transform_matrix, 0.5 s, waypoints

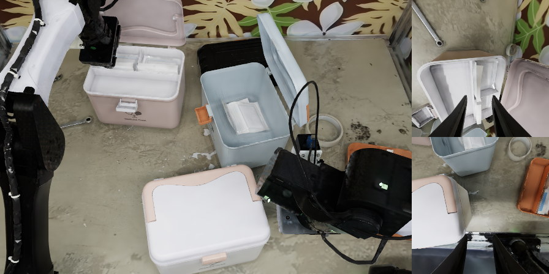R 131 -146 192, 35 3 -94, 1 -100 -3, 43. L 515 210 174, 35 -4 -93, 93 -12 36, 42. Camera -98 16 789, 54 -2 -84, -3 -100 0
right matrix: 0.938 0.006 0.346 0.131 -0.006 -0.999 0.033 -0.146 0.346 -0.033 -0.938 0.192; gripper: 0.043
left matrix: 0.128 0.926 0.355 0.515 0.992 -0.121 -0.043 0.210 0.003 0.357 -0.934 0.174; gripper: 0.042

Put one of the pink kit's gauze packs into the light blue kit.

right matrix: 0.949 -0.146 0.280 0.223 -0.132 -0.989 -0.068 -0.296 0.287 0.028 -0.958 0.094
left matrix: 0.130 0.926 0.355 0.515 0.992 -0.123 -0.042 0.210 0.004 0.357 -0.934 0.174
